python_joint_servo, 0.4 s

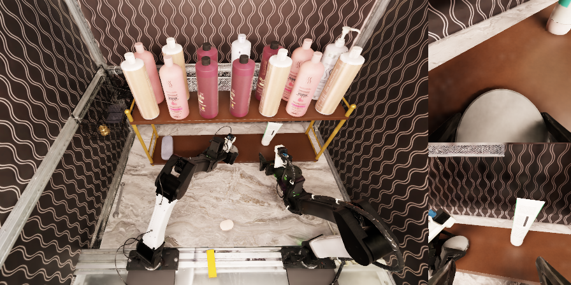R joints 21 80 23 52 10 0, 383 -195 189, 98 18 -9, 18 -98 0, 92. L joints -31 133 85 16 7 4, 514 -29 41, 65 -53 -55, -64 -77 0, 86. Camera -122 51 907, 63 1 -78, -1 -100 -2
right.servo_j([0.369, 1.394, 0.401, 0.910, 0.167, 0.008])
right.gripper.move(0.092)
left.servo_j([-0.545, 2.330, 1.480, 0.278, 0.130, 0.078])
left.gripper.move(0.086)

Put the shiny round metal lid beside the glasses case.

left.servo_j([-0.545, 2.282, 1.499, 0.199, 0.129, 0.080])
left.gripper.move(0.081)
